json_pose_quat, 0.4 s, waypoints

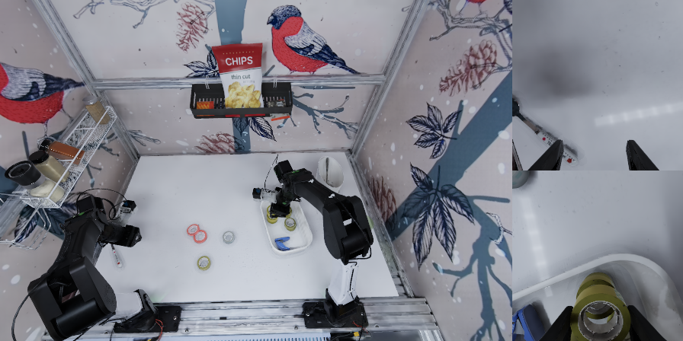R 356 -124 73, 6 33 -94, 98 -19 0, 47. L 244 405 94, 28 -6 -96, -20 -98 1, 56. Camera -115 -51 886, 64 -1 -77, -2 -100 -1
{"right": {"position": [0.356, -0.124, 0.073], "rotation": [0.108, -0.761, -0.626, -0.130], "gripper": 0.047}, "left": {"position": [0.244, 0.405, 0.094], "rotation": [0.018, 0.985, -0.097, 0.143], "gripper": 0.056}}

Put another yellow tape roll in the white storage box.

{"right": {"position": [0.353, -0.124, 0.062], "rotation": [0.109, -0.755, -0.634, -0.125], "gripper": 0.033}, "left": {"position": [0.245, 0.405, 0.095], "rotation": [0.019, 0.985, -0.098, 0.141]}}
